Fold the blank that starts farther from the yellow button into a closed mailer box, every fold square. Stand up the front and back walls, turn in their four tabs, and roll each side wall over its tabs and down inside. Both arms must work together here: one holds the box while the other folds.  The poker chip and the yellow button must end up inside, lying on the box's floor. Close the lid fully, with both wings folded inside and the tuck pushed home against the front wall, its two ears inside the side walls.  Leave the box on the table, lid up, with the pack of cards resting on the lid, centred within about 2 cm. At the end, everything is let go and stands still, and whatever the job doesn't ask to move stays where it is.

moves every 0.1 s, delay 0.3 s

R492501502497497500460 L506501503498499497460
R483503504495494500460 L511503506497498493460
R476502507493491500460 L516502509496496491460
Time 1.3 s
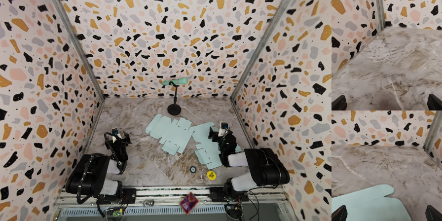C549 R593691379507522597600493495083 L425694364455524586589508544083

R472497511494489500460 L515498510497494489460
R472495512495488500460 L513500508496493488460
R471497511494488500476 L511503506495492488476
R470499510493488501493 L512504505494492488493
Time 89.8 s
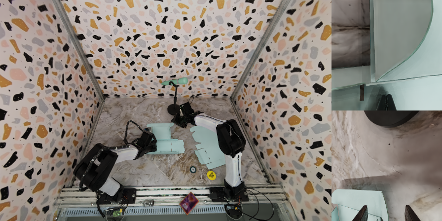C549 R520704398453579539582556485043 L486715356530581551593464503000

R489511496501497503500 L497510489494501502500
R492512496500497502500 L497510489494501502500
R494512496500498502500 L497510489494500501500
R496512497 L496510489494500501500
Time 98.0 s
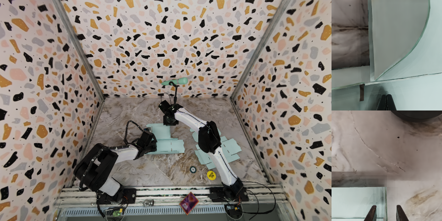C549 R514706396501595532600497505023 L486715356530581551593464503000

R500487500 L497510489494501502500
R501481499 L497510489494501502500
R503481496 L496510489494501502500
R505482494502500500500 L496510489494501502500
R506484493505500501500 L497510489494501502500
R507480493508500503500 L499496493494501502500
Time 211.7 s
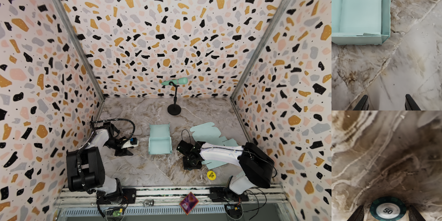C549 R544717322500600500600500506050 L456698337561579502506498400041

R499502501501501498495
R499502500501500498495
R499502500501500498495
R500502500501500498495
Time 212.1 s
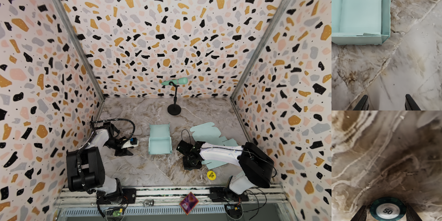C549 R543717322500600500600500506044 L456698337561579502506498400041

R500502500501500498495
R500502500501501498495
R500502500501501498495
R500502500501500498508
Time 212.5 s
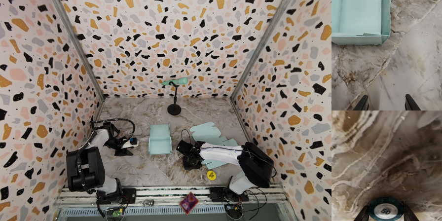C549 R543717322500600500600500506040 L456698337561579502506498400041

R500502500
R500502500
R500502500
R500502500
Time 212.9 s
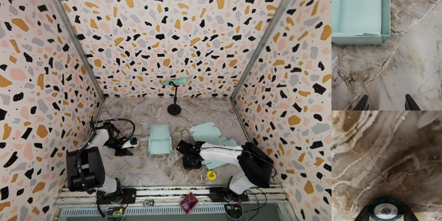C549 R543717322500600500600500506040 L456698337561579502506498400041

R500502500
R500502500
R500502500
R500502500
R500502500
R500502500
R500502500
R497497502
R494491504
R494487504
R495484503
R497477502
R499472501
R498474501
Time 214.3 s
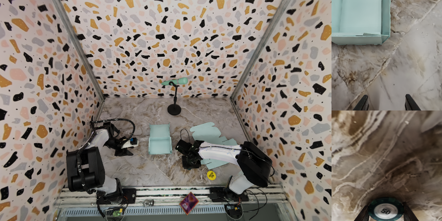C549 R542716323501600500600499506040 L456698337561579502506498400041

R498479501
R499485501
R499488501
R497488502
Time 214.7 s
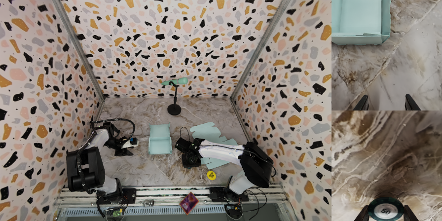C549 R542712323502600499600498506040 L456698337561579502506498400041

R497490503
R498493502
R500497501
hold
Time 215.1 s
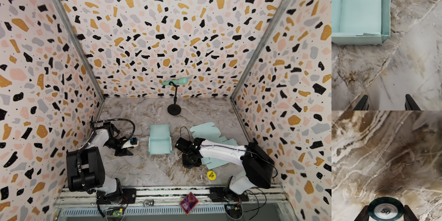C549 R542709323502600500600498506040 L456698337561579502506498400041

hold
hold
hold
R499483501
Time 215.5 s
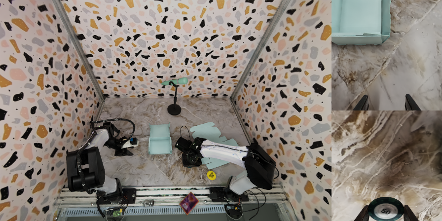C549 R542709323502600501600498506040 L456698337561579502506498400041

R499466500
R494458506
R492459509
R485478514497500498500
R480495517496500496500
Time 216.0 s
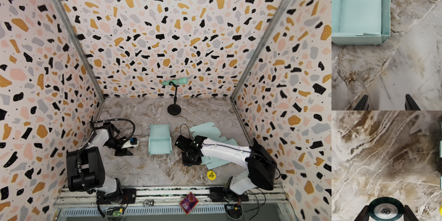C549 R540700324499600503600501506040 L456698337561579502506498400041

R475508520495500495500
R483510514496500496500
R483506514497500498500
R482504515
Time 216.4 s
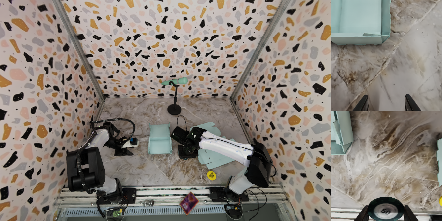C549 R530693331500600503600500506040 L456698337561579502506498400041

R476504519
R475507520
R476508519497500499500
R477508519497500499500
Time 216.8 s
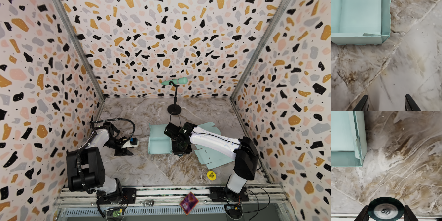C549 R524692335499600503600501506040 L456698337561579502506498400041

R477507519497500499500
R477508519496500499500
R477508519496500499500
R478509518496500499500
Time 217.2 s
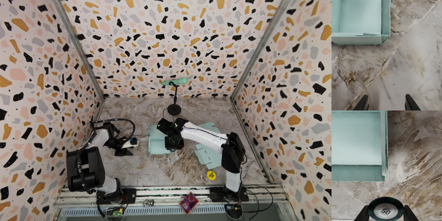C549 R513692343498600504600502506040 L456698337561579502506498400041

R487510511495500498500
R490511509495500498500
R491510508495500498500
R490510509495500498500
